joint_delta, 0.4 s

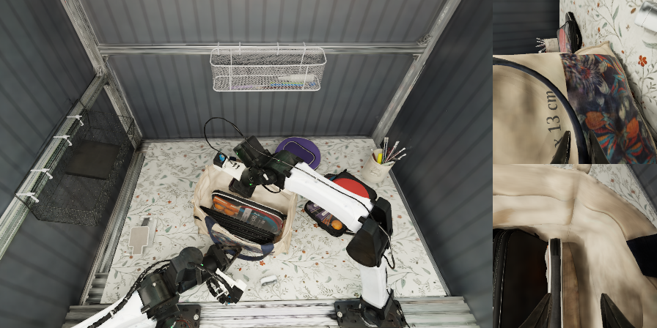R joints 49 116 115 -52 -3 -18, 344 93 225, 36 48 -80, 89 -42 15, 47. L joints -55 26 13 -8 0 95, 149 91 150, 53 -77 -36, -14 34 -93, 15. Camera -118 63 893, 63 -1 -78, -2 -100 -1

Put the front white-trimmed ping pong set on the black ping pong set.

R494508505478504495499 L500500500500500500485
